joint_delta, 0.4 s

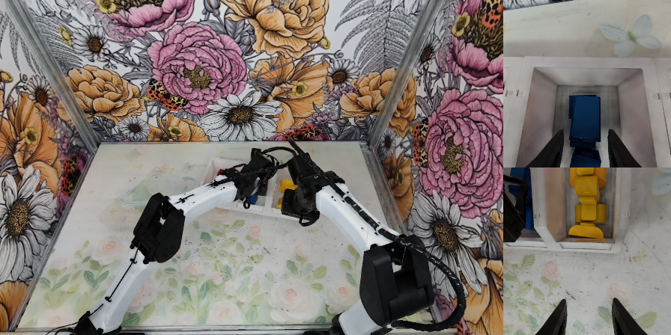R joints 18 88 69 -50 0 30, 328 -197 139, 33 10 -94, -17 -97 -17, 42. L joints -44 145 124 -32 -21 -25, 495 -83 66, 66 -13 -74, -20 -98 0, 42. Camera -146 -68 885, 65 0 -76, -1 -100 0

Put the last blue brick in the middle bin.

R500501500500500500499 L496391422466498496501
